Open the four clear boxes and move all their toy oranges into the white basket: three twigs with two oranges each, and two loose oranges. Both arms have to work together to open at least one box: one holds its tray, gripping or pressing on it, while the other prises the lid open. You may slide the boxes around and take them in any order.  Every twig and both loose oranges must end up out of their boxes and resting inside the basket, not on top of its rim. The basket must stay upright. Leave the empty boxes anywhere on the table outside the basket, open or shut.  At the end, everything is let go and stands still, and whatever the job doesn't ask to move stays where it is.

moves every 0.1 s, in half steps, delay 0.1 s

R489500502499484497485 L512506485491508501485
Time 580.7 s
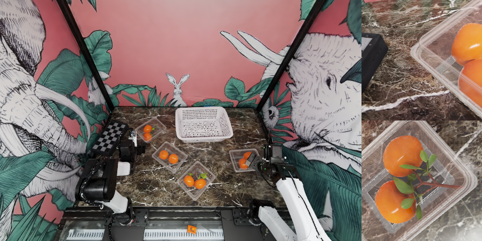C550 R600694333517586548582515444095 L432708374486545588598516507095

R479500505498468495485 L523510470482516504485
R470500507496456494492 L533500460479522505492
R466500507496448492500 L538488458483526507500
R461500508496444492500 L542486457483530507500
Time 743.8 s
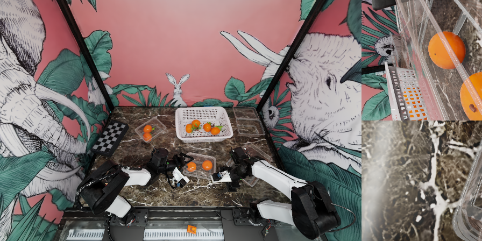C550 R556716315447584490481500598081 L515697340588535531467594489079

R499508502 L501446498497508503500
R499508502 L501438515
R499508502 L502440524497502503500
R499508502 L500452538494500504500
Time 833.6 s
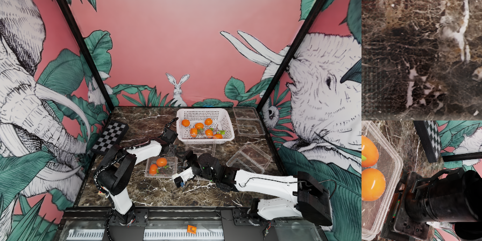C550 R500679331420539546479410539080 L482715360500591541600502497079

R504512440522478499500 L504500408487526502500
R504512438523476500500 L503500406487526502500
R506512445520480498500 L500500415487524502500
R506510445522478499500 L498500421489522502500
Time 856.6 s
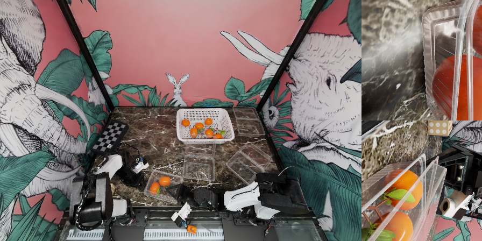C550 R492702302411536528465407511080 L456714308550585482581447475015

R516480495499496489500 L504500501
R514460503499496491500
R512448508499494491500 L504500499
R508436520499492496500 L505500498
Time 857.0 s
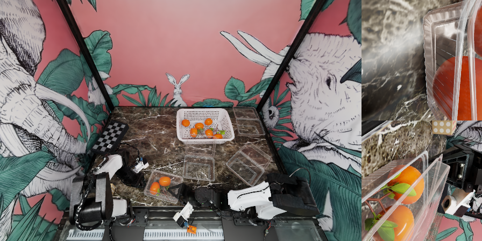C550 R494699303412540527462408512080 L456714308550585483581447475015

R511432525499490496500 L505500498
R512436532501488496500 L505500498
R513438536501486498500 L506498496
R516442546500486500500 L507498492496500501500
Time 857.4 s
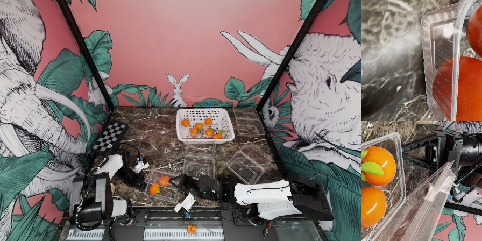C550 R496688309412538527464408512080 L456714309550585483581447475015

R517446550501486503500 L506496487
R511462525502486501500 L505498487
R511468525502488501500 L496480480490502499500
R510468533503488503500 L490464469486506497500
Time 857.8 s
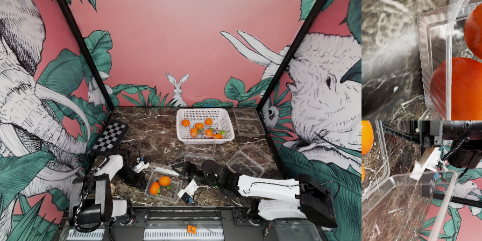C550 R498682320411537527465407512080 L457714308549585483581448474015

R513470547502492505500 L477442480488504498500
R512472546504494506500 L468426493492504497500
R506482525503490503500 L470430496496504499500
R503490522504492501500 L480456497498502499500
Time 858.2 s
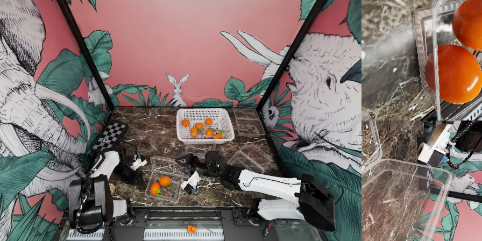C550 R501680328411536528466407512080 L454705310550585482581447475015

R505492527504494501500 L491484495498502499500
R504494520502496501500 L496498494
R501492511502496501500 L496498494
R517490489500492500500 L496498494
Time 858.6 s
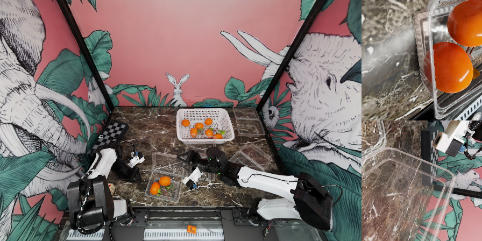C550 R503682333412537529465407513080 L452702311550585483581447475015

R536490476500492500500 L496498494
R562500468498494495500 L498500495
R579514460495496490500 L498498495
R574532458488498475500 L498498495
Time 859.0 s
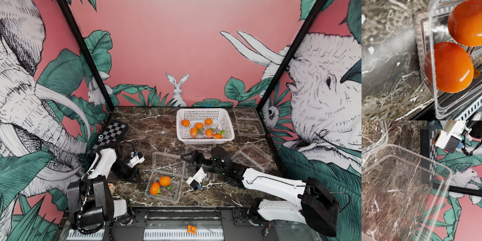C550 R509680332412537529466407513080 L452702311550585483581447475015

R564548456482500460500 L498498495
R534550457479498450500
R515542463479500444500
R493528466481498445500
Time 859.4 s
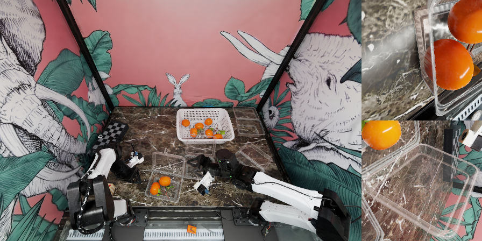C550 R516684327418551526453414520080 L452702310550585482581447474015

R489530471482500443500
R488536473480502440500
R488538473480502440500
R486536474480502440500
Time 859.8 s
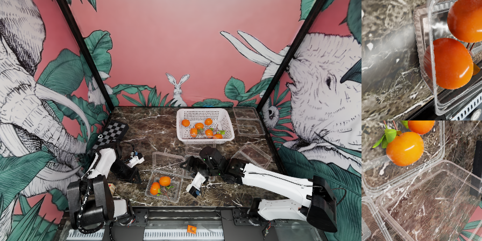C550 R511686323430569520435428523080 L452702310550585482581447475015

R488538475480502440500
R489538475481502438500
R491538476480502436500
R495538477480500436500
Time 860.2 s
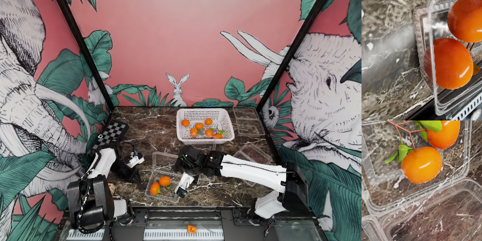C550 R502691321453587513418451529080 L452702310550585482581447475015

R497538478480500434500
R501540479482500435500
R502540482482498437500
R508540484482498441500
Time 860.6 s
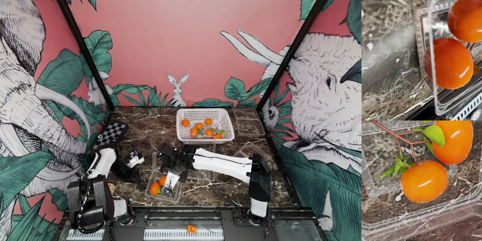C550 R492696321475597507408474531080 L452702310550585482581447475015

R515536486484498448500
R527524482488498456500
R530514481490498467500
R527508482492496474500
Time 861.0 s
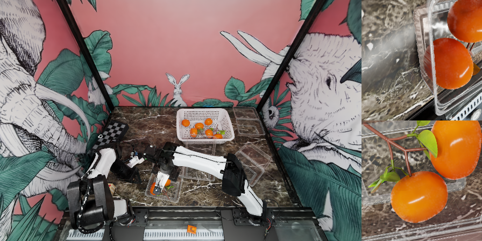C550 R487702322492600502406491532080 L452702310550585482581447475015

R522506486494496481500
R517508489493496483500
R517510487493496483500
R515508488495496484500
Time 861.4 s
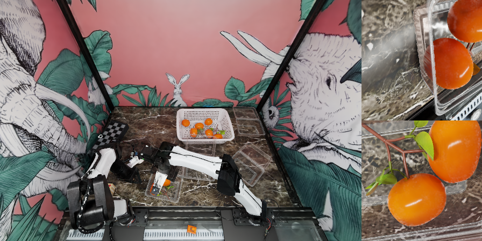C550 R485702323494600502405494532080 L452702310550585482581447475015

R515508486494496485500
R517508487494496485500
R520506484494496485500
R525504483494496485500
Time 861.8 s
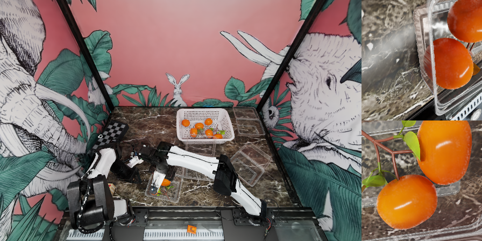C550 R483703324494600502405494532080 L452702310550585482581447475015

R527504482495496484500
R527502482494496485500
R527502484494498485500
R529504484494498485500
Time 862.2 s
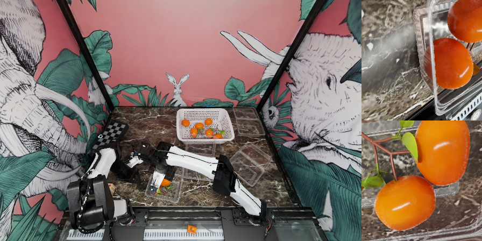C550 R483704323495600502405494532080 L452702310550585482581447475015

R526504486494498485500
R521502488496498488500
R515502493496498492500
R510500495
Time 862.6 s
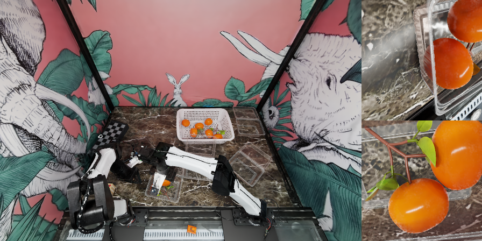C550 R485704322499600500405499531080 L452702310550585482581447475015

R505500498
hold
hold
hold
R497504503499486502500
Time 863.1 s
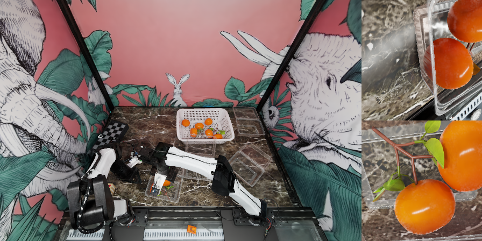C550 R486704321501600499405501531080 L452702310550585482581447475015

R492508506501472503500
R487510508501470504500
R483514511502472505500
R481526512502484507500
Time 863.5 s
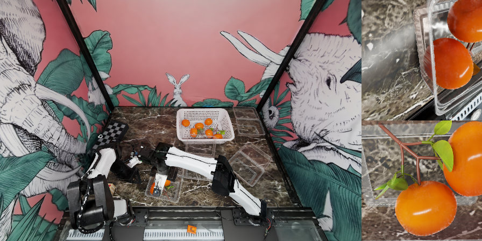C550 R486704322501600499402501521080 L452702310550585482581447475015

R478536514504494508500
R482552511502498507500
R482554511502500507500
R482544511504500508500
